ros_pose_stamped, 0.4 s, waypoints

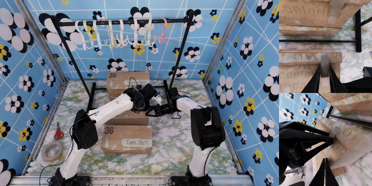R 336 -93 137, -5 92 -40, 46 -33 -82, 0. L 380 -55 145, 45 -6 -89, 3 -100 9, 20. Camera -118 -51 879, 64 1 -77, 0 -100 -1
right_pose: {position: {x: 0.3358, y: -0.0932, z: 0.1367}, orientation: {x: -0.809, y: -0.213, z: -0.111, w: 0.537}}
right_gripper: {position: 0.0000}
left_pose: {position: {x: 0.3802, y: -0.0545, z: 0.1447}, orientation: {x: 0.972, y: 0.026, z: 0.231, w: 0.038}}
left_gripper: {position: 0.0202}

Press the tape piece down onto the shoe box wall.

right_pose: {position: {x: 0.3369, y: -0.0967, z: 0.1244}, orientation: {x: -0.825, y: -0.213, z: -0.113, w: 0.510}}
left_pose: {position: {x: 0.3804, y: -0.0533, z: 0.1457}, orientation: {x: 0.972, y: 0.027, z: 0.232, w: 0.030}}
left_gripper: {position: 0.0284}
